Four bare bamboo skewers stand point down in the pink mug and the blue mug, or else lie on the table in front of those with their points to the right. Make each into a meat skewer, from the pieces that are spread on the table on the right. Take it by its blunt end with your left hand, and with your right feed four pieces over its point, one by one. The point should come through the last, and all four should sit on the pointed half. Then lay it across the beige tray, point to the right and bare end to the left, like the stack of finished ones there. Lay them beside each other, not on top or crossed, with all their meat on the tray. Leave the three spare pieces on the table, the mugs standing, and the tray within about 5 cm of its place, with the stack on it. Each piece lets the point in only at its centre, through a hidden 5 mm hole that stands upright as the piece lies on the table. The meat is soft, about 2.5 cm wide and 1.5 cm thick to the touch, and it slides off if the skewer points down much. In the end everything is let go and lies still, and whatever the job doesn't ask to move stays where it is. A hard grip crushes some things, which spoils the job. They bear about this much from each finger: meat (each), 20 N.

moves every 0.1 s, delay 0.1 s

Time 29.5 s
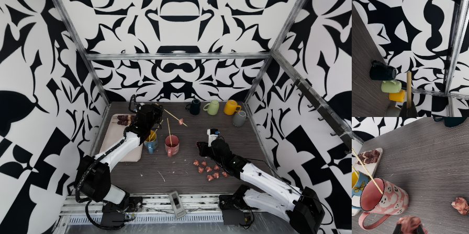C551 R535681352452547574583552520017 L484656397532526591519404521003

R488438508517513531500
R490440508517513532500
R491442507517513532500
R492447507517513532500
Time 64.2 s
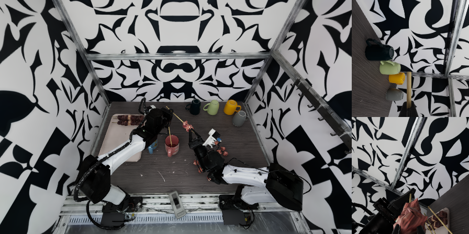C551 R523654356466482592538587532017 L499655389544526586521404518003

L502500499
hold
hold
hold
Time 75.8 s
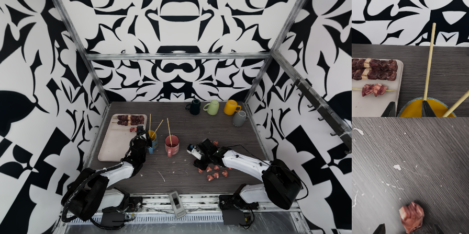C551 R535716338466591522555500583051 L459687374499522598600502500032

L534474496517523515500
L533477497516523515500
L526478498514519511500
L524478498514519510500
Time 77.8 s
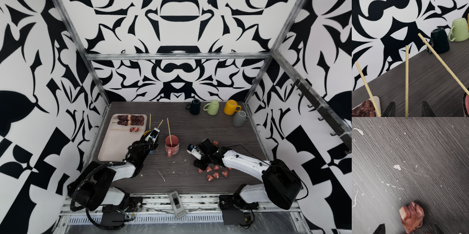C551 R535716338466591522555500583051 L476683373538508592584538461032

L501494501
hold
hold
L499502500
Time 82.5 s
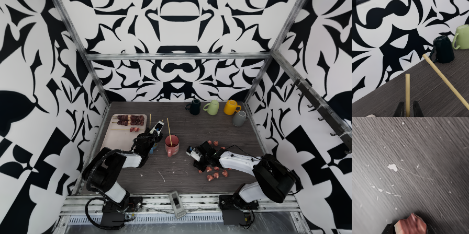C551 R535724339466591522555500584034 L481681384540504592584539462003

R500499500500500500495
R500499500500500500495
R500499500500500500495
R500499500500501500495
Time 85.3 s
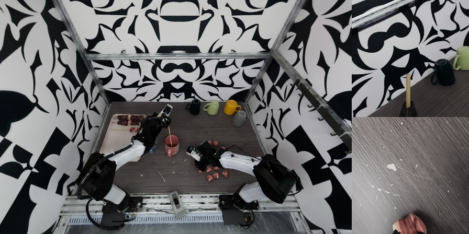C551 R535722339466591523555499583017 L493657392540506592584538461003

R498468503501507510500 L502479498493497482498
R497464505501511516500 L502480498491495477498
R496465504500513521500 L501481499489495474498
R496467502499514523500 L500481499488494472498
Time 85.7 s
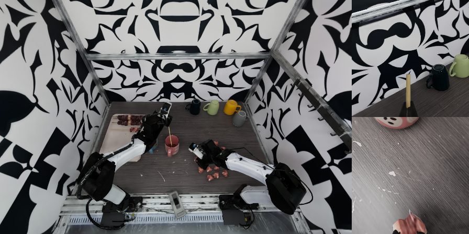C551 R536711341457585532562502579017 L494654393536507593590522463003

R496470501499514525500 L501482499487495471498
R494470503499514526500 L502483499486496470498
R492467505500514527500 L502484499486496469498
R491464507501514527500 L497489501486495470498
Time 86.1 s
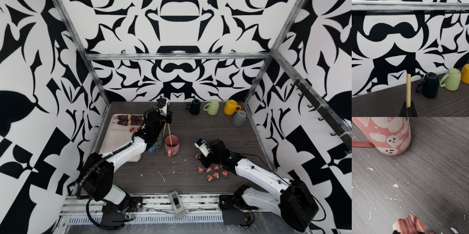C551 R537703341447575539570513570017 L495650394534508594594496466003

R491463508502514528500 L494493502486495471498
R492462510502514528500 L493497502486495472498
R493461510502514528500 L491498502486494472498
R494459511503515529500 L491499502486494472498
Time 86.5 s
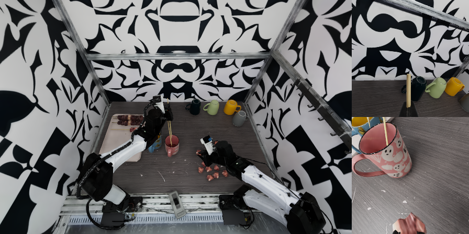C551 R536694343437560550575528560017 L495649394533511594590467472003

R494458512504515529500 L489499503486494472498
R495457513504515529500 L488500503486494472498
R495456515505516529500 L489500502486494472498
R495455514505516529500 L490500501486495472498
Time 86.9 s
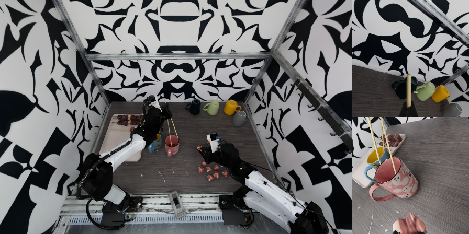C551 R536684345433542562574545550017 L492651395531515594580442483003

R496454513506516529500 L491499501487495472498
R497451514506517530500 L491499501487495472498
R497450515507517530500 L492499500487495471498
R498451515507518530500 L493499499487495471498
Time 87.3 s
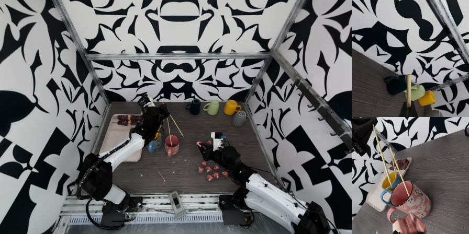C551 R534674347435524572568560542017 L489653396529519594562422497003

R498454515507518530500 L493498499487496471498
R498459515506519530500 L493498499487496472498
R499462514506519530500 L493497499488496473498
R503469511506515524500 L495495498491497480498
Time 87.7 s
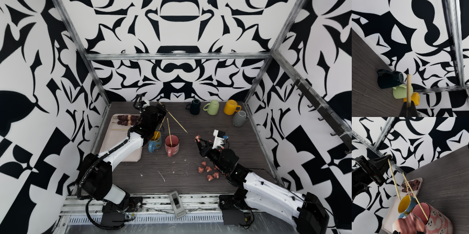C551 R531665350442507581559572536017 L487655397529524593540409511003

R504470510506515525500 L496495497493498483498
R504472508506514525500 L495495498494499486498
R500477506505512522500 L495494498496499489498
R501479505505510519500 L494495498497499492498
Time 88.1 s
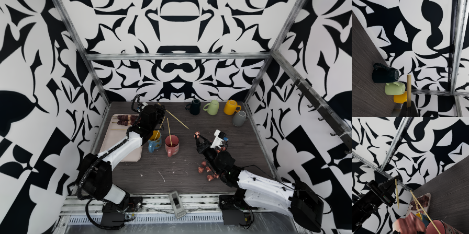C551 R529660353454494589549582531017 L486656398530526592524405519003

R501478505505509518500 L495495497498500494498
R499479504505507516500 L495496497499500496498
R496482503504505513500 L495496497
R495481503504503511500 L497496496
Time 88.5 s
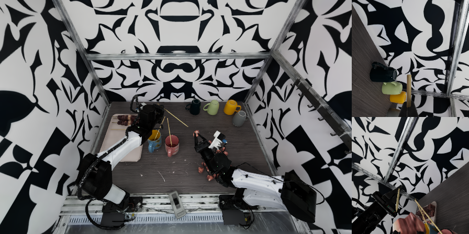C551 R529659354462488592544585529017 L485656398531526592520404520003

R495480503504502509500 L497496496
R496481502503501508500 L497496496
R496483501503500507500 L497496496
R496486501502500506500 L497497496
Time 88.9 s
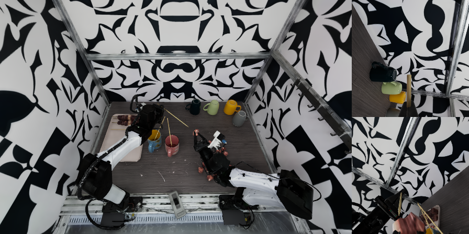C551 R529657355465486593542586529017 L485656398531526592519404521003

R496487501502500506500 L498497496
R496487500502500506500 L498499497
R496489500502499505500 L499501498
R498494500501499503500 L500503499
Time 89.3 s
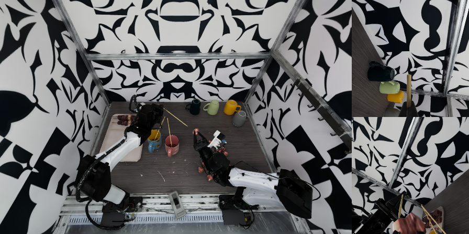C551 R529655355465484592539587530017 L484655397531525592518404520003

R499497501 L500503500
R499500500
hold
hold
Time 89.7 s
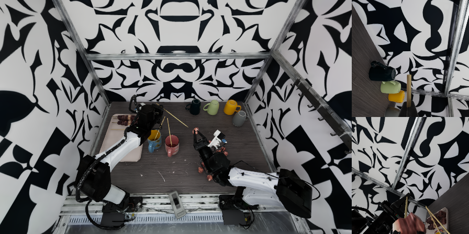C551 R528653355466482592537588531017 L484655397531526592518404521003

hold
R496501501
R492501502500501499500
R493501502
R493499501
R495497501500503500500
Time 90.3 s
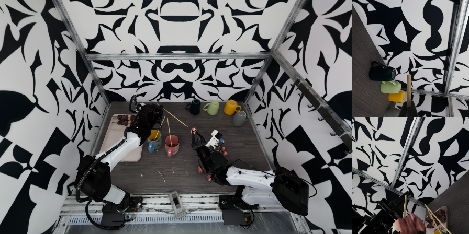C551 R526655355465483592538588530017 L484655397531526592518404521003

R496497501500503500500
R495498502500503499500
R496500502500503499500
R497500501500503499500
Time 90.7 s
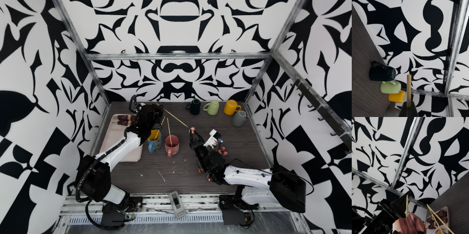C551 R524654356466483593537588530017 L484655397531526592518404521003

hold
R502499500
R502499500
hold
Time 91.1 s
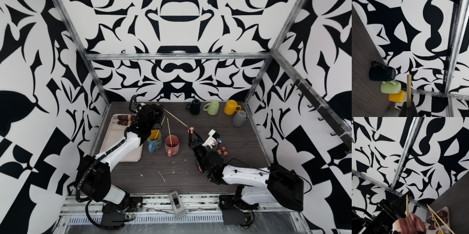C551 R523654356467483593537588529017 L484655397531526592518404521003

hold
hold
hold
hold
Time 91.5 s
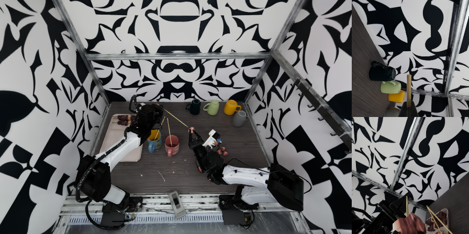C551 R523654356468483593538588529017 L484655397531526592518404521003

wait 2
L504500498500501500498
L508500497
L512500495500503500498
L514500493500504500498
L519500491500505500498
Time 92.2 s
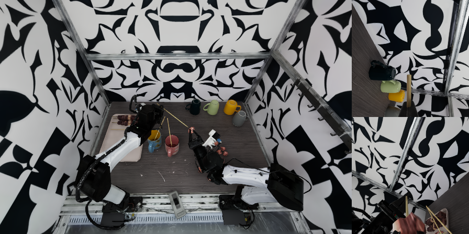C551 R523654356468483593539588529017 L485655397532526591519404520003

L522500489500506500498
L524500488500506500498
L523500488500506500498
L520500489500505500498
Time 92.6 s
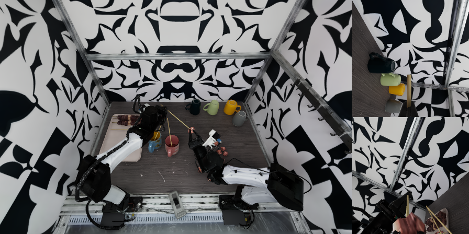C551 R523654356468483593539588529017 L491655394537526589520404519003

L513500493500503500498
L511500494500503500498
L510500494
L512500493500503500498
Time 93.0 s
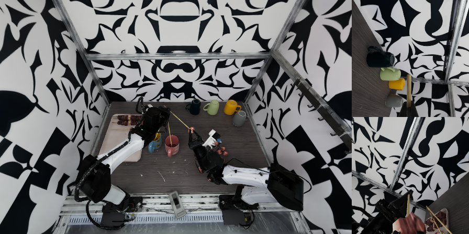C551 R523654356468483593539588529017 L495655392540526588520404519003

L513500492500503500498
L512500493500503500498
L511500493500503500498
L509500494
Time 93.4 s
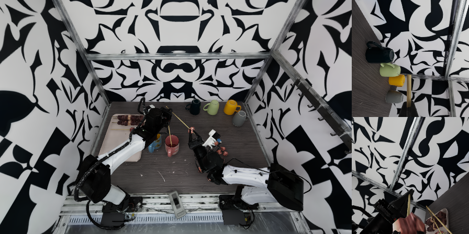C551 R523654356468483593539588529017 L498655390542526587521404518003

L507500496
L505500497
L503500498
L503500498
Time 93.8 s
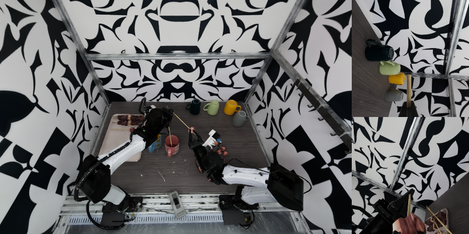C551 R523654356468483593539588529017 L499655389543526586521404518003

L503500498
L503500498
L502500498
L501500499
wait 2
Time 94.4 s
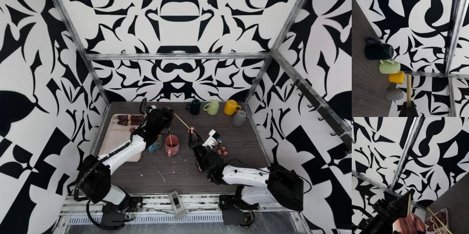C551 R523654356468483593539588529017 L500655389544526586521404518003

hold
R500500500500500500536
R500500500500500500536
R503502493500500500520
R506504485
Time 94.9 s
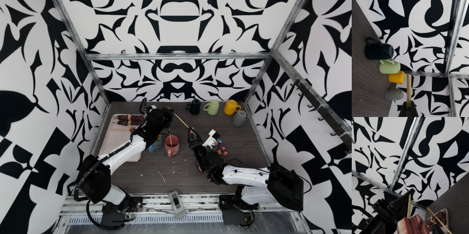C551 R523654356468483593539588529052 L500655389544526586521404518003

R512509475499499498500
R520514469498500496500
R523520469496499489500 L496500502
R521529472493498482500 L493500504500499500498
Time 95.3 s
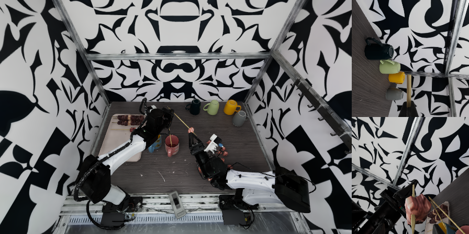C551 R524654348464483592536588531052 L500655389544526586521404518003

R518542479490496475500 L487500508500497500498
R516555483488495470500 L481500511500495500498
R514565489487494467500 L475500514500494500498
R513571489486491466500 L472500515500493500498
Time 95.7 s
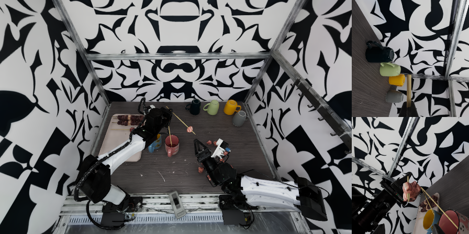C551 R530657340458493590546584528052 L497655391541526587521404518003

R515571491485490466500 L473500514500494500498
R518570491485490467500 L476500512500494500498
R519569491485490468500 L480500510500495500498
R519569489485489468500 L483500508500496500498
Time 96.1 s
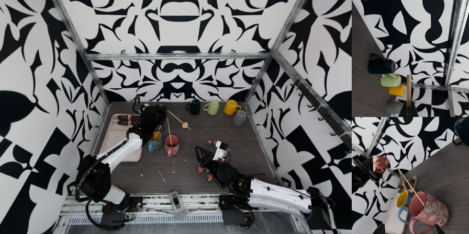C551 R533670338451514586563573524052 L489656395535526590519404520003

R520568489485488468500 L486500507500497500498
R522566488486488469500 L487500506
R522564487486487469500 L491500504
R522562486486487470500 L495500503
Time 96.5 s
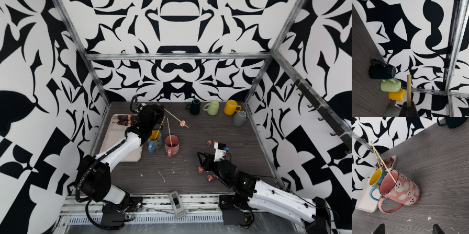C551 R539686336450540576580556523052 L485656397532526591519404521003

R522559486486487471500 L498500501
R521555486486487471500 L498500501
R520549486487486472500 L498500501
R519545487487486473500 L498500501
